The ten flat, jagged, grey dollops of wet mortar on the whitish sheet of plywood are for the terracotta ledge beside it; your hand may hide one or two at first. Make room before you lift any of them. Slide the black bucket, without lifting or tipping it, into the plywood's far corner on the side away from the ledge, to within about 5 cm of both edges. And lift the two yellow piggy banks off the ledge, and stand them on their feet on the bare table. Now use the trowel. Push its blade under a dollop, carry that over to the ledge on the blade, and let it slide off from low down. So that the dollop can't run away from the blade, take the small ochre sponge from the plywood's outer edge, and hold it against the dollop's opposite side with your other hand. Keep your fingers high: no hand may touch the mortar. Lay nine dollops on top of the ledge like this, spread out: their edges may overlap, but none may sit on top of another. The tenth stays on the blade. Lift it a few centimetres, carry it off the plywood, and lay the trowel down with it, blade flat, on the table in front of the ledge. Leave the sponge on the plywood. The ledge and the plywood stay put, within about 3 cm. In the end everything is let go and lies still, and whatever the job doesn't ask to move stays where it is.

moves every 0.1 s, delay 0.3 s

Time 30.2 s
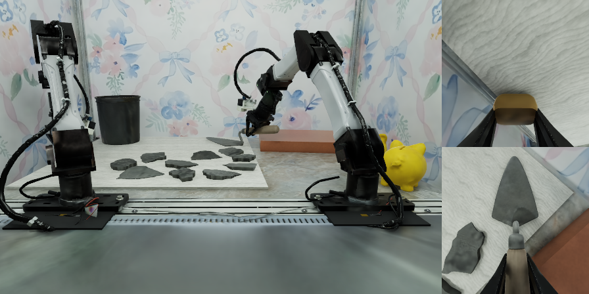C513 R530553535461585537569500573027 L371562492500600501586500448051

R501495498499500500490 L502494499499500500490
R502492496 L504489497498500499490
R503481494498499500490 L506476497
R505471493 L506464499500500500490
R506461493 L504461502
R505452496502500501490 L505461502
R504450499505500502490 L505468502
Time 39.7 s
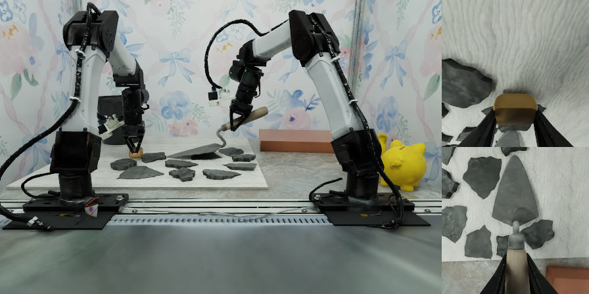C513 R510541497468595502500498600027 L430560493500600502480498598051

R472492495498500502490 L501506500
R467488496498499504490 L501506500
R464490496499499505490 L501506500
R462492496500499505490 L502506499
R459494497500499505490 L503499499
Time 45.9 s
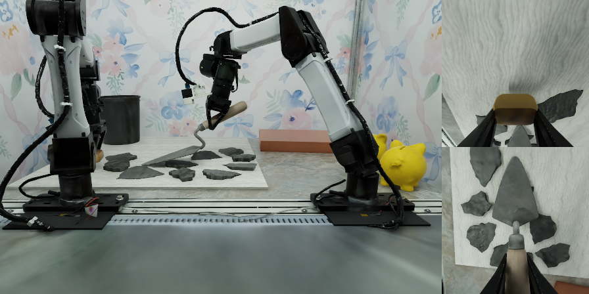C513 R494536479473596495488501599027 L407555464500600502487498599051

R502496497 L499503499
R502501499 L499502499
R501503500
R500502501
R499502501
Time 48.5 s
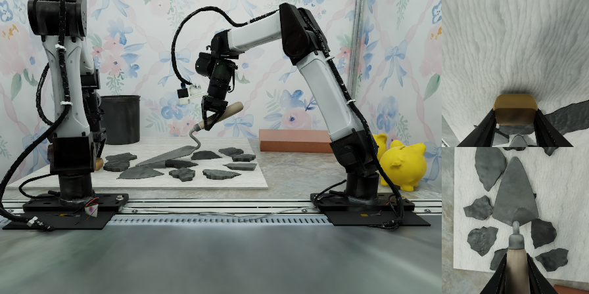C513 R490537477472596497484499599027 L407562462500600501487499599051

R502505498 L510500506501499500490
R500509498 L512501504
R498511498 L512501504500500499490
R495506498 L509501502
R492500496 L507501502
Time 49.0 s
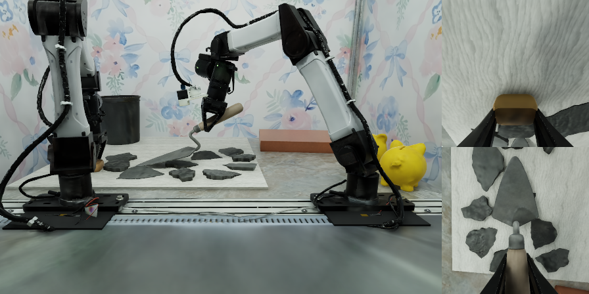C513 R490538477472596498486498599027 L408563463499600501488499599051

R487500495 L506501502
R483500494 L506501502
R479498492497500500490 L506501502
R477496490496500502490 L506501501
R475493491496500504490 L506501501
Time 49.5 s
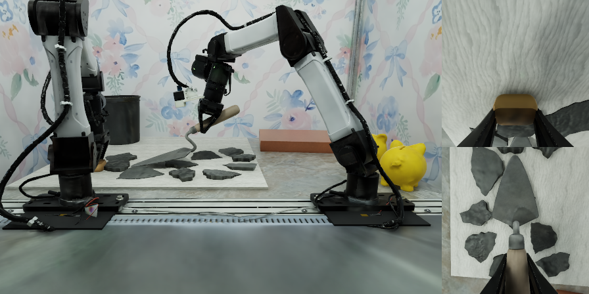C513 R486539476471596498486498599027 L409563463499600501488499599051

R469492490496499506490 L505501501
R465492489497498507490 L504499500
R464493489497498507490 L503496499
R464493490497499507490 L502490502
R462492491497499507490 L501483506503500499490
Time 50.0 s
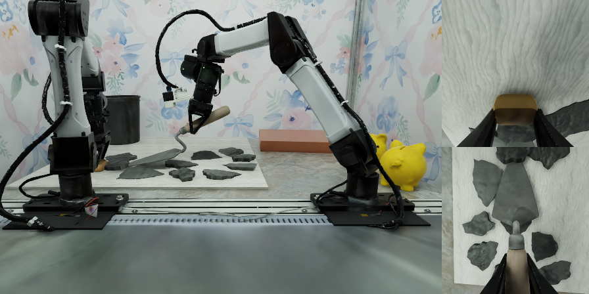C513 R478540475471596496487500599027 L410563463498600501488499599051

R464492492498499507490 L501482506
R466492492498499507490 L501483505
R471492492498498507490 L502485501
R474491493499498508490 L502486499501502499490
R481484497500498510490 L494480496
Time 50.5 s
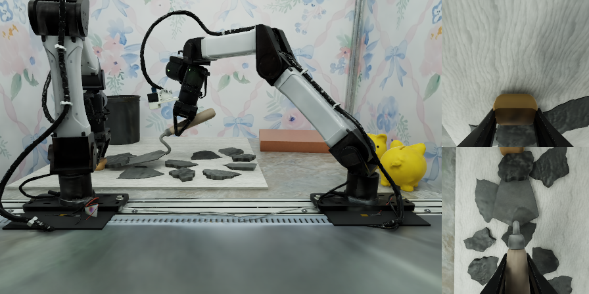C513 R467541473469595496487500599027 L410561464499600501487498599051

R486477502501498513490 L485473494500503499490
R492470504502497514490 L475462495
R498463505502497516490 L468454495502502501490
R503466501501498511490 L473465495
R506471500501499508490 L481478493499502501490
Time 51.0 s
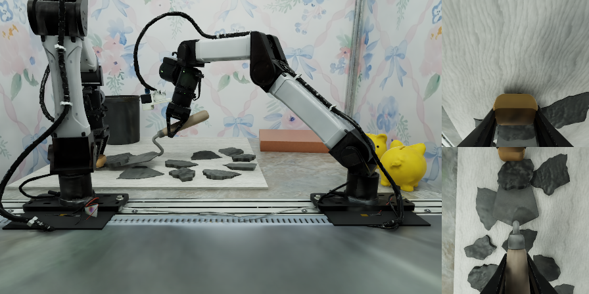C513 R462543472466594494487501599027 L407557463501600501486500599051

R501472502502499508490 L491489491498503500490
R498472501502499508490 L495492494
R497470502502498508490 L495492497
R497470501502498508490 L495492499
R497470501502498508490 L495492499
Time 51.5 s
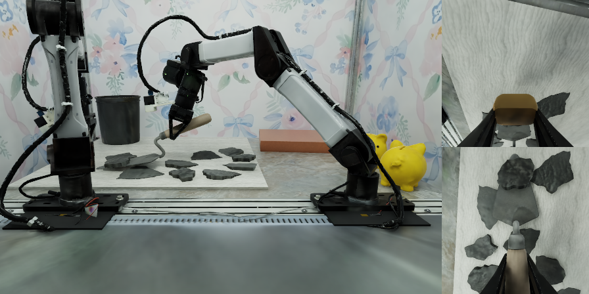C513 R465543472466594493487503599027 L401550462501600501486499599051

R497470502502499508490 L495492500
R497471501502499508490 L495493500
R497473502502499508490 L497495500
R496480502502499506490 L498497499
R496491501501499504490 L499498499
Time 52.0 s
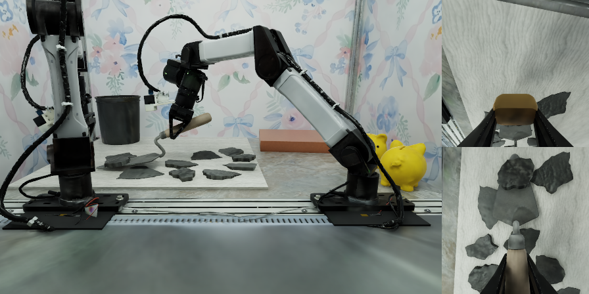C513 R465541472464593493487502599027 L400549462501600501487499599051

R496502501 L499498500
R497507501 L498498500
R498507501 L498498500
R498507501
R498507501
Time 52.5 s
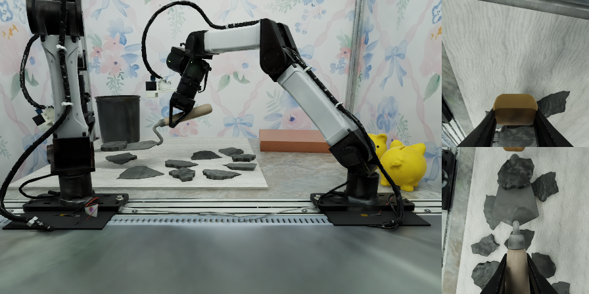C513 R465534472459591494486500599027 L400548462501600501488499599051

R499507500
R500508500
R500508500
R501507499
R501507499
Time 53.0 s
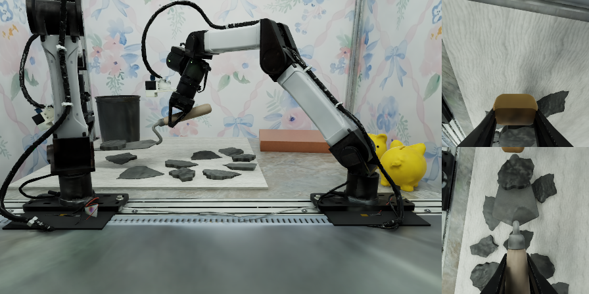C513 R464534473458590495486499599027 L400548462501600501488499599051

R501507499
R501506499
R501505500
R500504500
R500503500
hold
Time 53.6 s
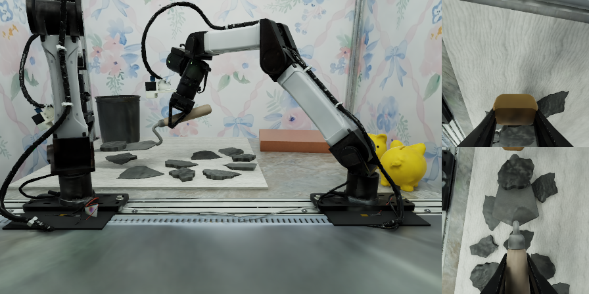C513 R464535472458591495486499599027 L399548462500600501488499599051

hold
hold
hold
R510496505502505501490
R519493510504511502490
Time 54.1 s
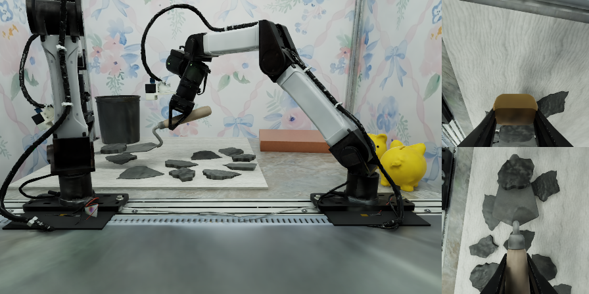C513 R464536472459591494486500599027 L399548462500600501488499599051

R539490508504517502490
R554475509506521503490
R562462512509525506490
R566460513510527507490
R565467512509529506490
R564475510508529504490
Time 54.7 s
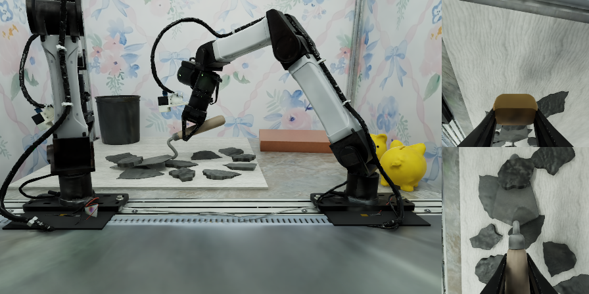C513 R481542470464593496501504600027 L399548462500600501488499599051

R560480510507529503490
R559482510507529502490
R558482511507529501490
R558482511507529501490
R557484510506530500490
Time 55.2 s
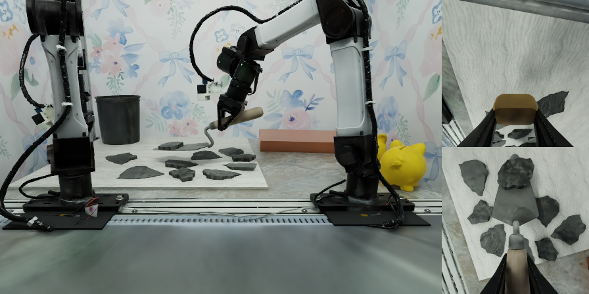C513 R507536469463592512534502594027 L399548462500600501488499599051

R556486508504530498490
R553487511504530498490
R552488512504530498490
R551489514505530498490
R549488516505530497490
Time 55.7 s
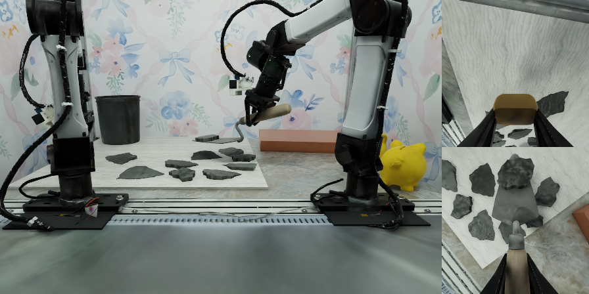C513 R528532471470592524564501577027 L399548462500600501488499599051

R544484525507530498490
R541481533509530500490
R540482539509530500490
R539482544510530501490
R538484548511530501490
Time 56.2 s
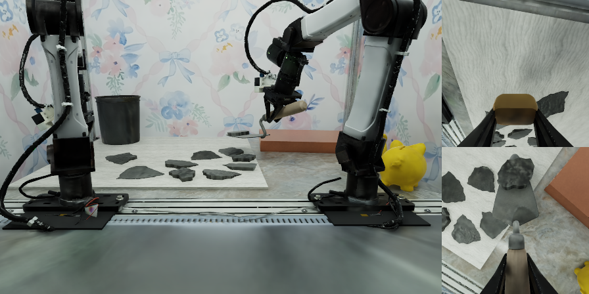C513 R545531476481592533588501548027 L399548462500600501488499599051

R539486549510531501490
R539487550510531501490
R540485552510531500490
R540484555510531500490
R541483558510531500490
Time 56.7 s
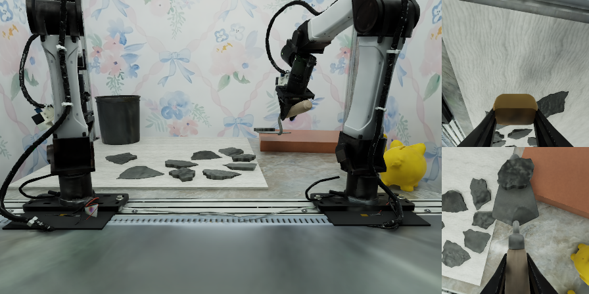C513 R557531487488592538598505519027 L399548462500600501488499599051

R542485556508532499490
R544487553505532498490
R545487554504532497490
R546487554503532497490
R546487557503531499490
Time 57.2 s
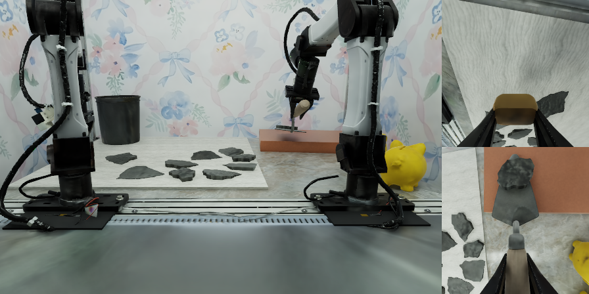C513 R569532507498592540598510482027 L399548462500600501488499599051

R545487559503530500490
R538486546502524507490
R531486530501517514490
R520486508499510516490
R511486498499505515490
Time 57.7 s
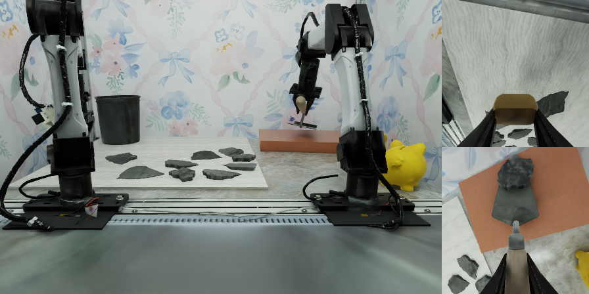C513 R580531529503592540588517455027 L399548462500600501488499599051

R504489496499502509490
R501491498500501504490
R502491502
R505491504503501497490
R506487503501502504490
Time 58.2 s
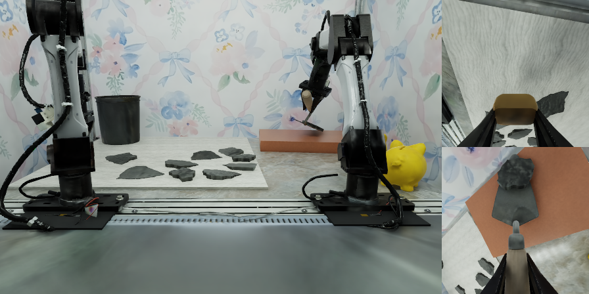C513 R584529530488592537579532447027 L399548462500600501488499599051

R506484502499503511490
R510480505499504515490
R514480505500506516490
R505484501501504509490
R493486498501502502490
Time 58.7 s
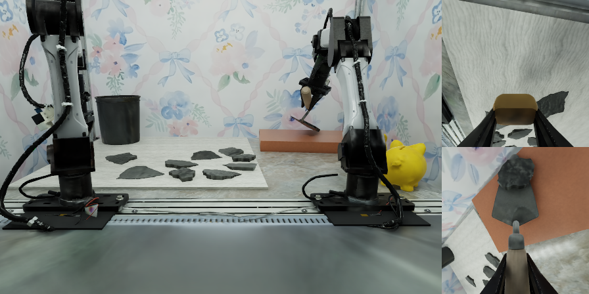C513 R584526532479590538575540447027 L399548462500600501488499599051

R479489496
R471488496
R468486495502501497490
R471484494502502496490
R473476493504503494490
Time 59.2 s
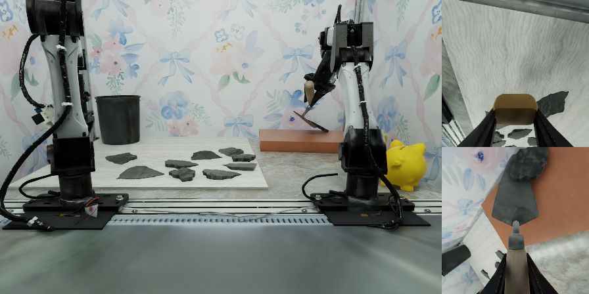C513 R582524533473588538569546444027 L399548462500600501488499599051

R471473493505502492490
R477478492503502492490
R484482493502502493490
R497486494501503495490
R506486495502504495490
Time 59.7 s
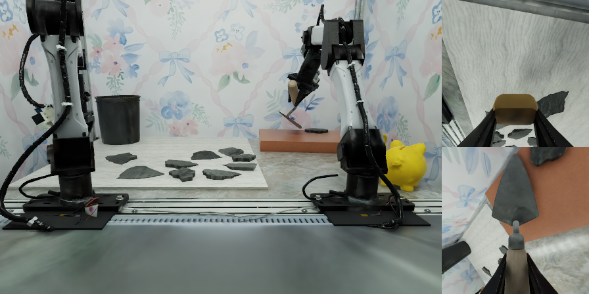C513 R567522532474589537571544445027 L399548462500600501488499599051

R511486497502504495490
R510487497502503495490
R510487497502503495490
R510489497502503495490
R508491496502502496490
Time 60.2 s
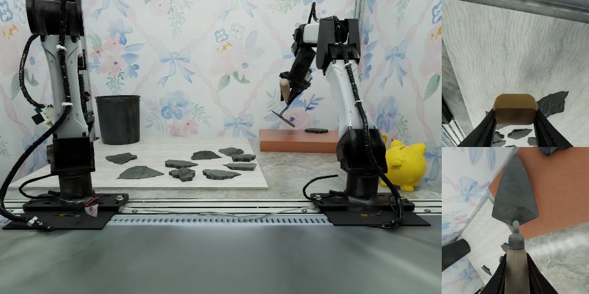C513 R563521531474590536572543445027 L399548462500600501488499599051

R506491497502501497490
R504491497
R502494497
R501499498
R500503499
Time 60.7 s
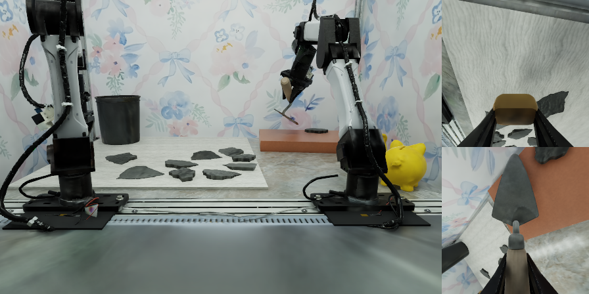C513 R565519531479590539572541444027 L399548462500600501488499599051

R500505500
R500505500
R500504500
R500504501
R500503501
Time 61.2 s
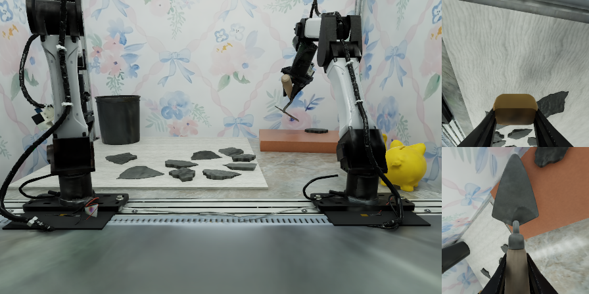C513 R565517530479589539572541445027 L399548462500600501488499599051

R500502502
R500502501
R500501502
R500501502
R500501502
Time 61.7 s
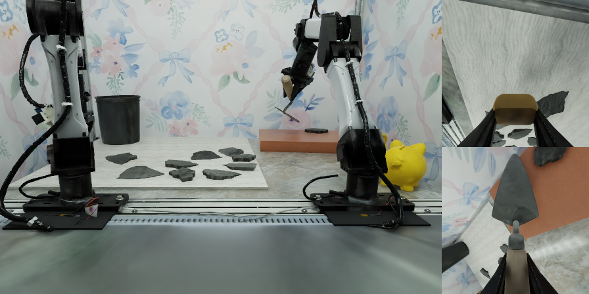C513 R565518530479590539573541445027 L399548462500600501488499599051

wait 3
R496502489501495498490 L504501499500502500490
R493503477503489496490 L508501499500505500490
R488505450502481494490 L514501497500510501490
R482496430504475492490 L519503495499513500490
R479486425508470492490 L522505492499515500490
R476485425509467491490 L522507491498516500490
R477490431508466491490 L522507490498516500490
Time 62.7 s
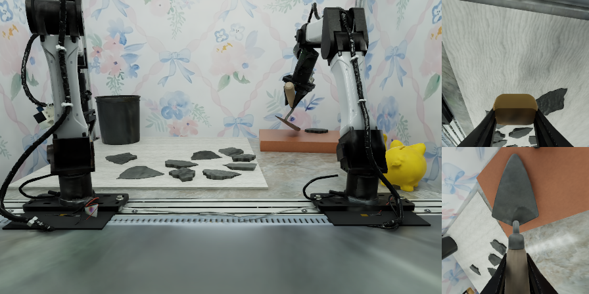C513 R565525516479593530581534452027 L402547462500600503494497600051

R480499434505467491490 L521507491498516500490
R482503436503468490490 L521507491498516500490
R483503436502468490490 L521507492498516500490
R482501437501468490490 L521507492498516500490
R483501438500468490490 L521507491498516500490
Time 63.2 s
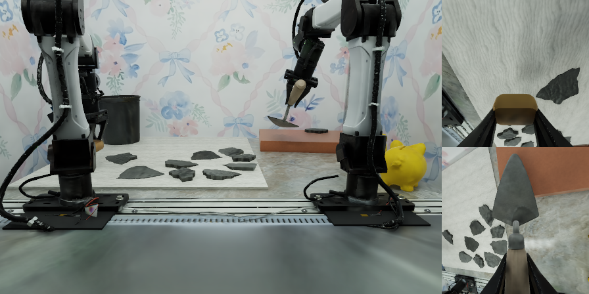C513 R558521488477593529596527490027 L410547460500600503512497599051

R484502440499469490490 L521507491498516501490
R485505442498469489490 L521507491499516501490
R485506445497469490490 L519508492499515501490
R485506448496470490490 L518510492499514501490
R484506452496470490490 L514512494499511501490
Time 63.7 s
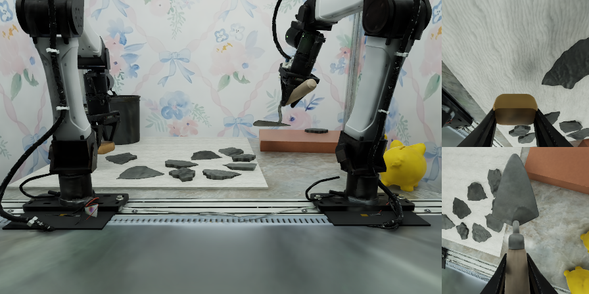C513 R550519467477594525594515530027 L419548458501600503532497595051

R483507454496470490490 L511513495499508501490
R481507457496470490490 L507514496499505501490
R480507459496471490490 L505514497499504501490
R477505462496471490490 L504515497499503501490
R474503466496471490490 L503516497
